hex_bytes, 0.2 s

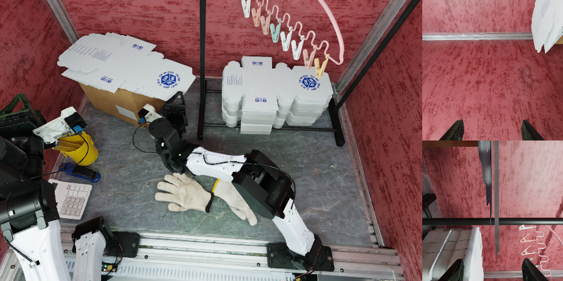R -90 620 508, 17 0 99, -1 -100 0, 52. L -405 442 343, -31 -1 95, -1 100 0, 54. Camera 853, 1 86 50, 100 -1 0

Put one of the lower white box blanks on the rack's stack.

7FC85B80380080080074280080080080080080073E
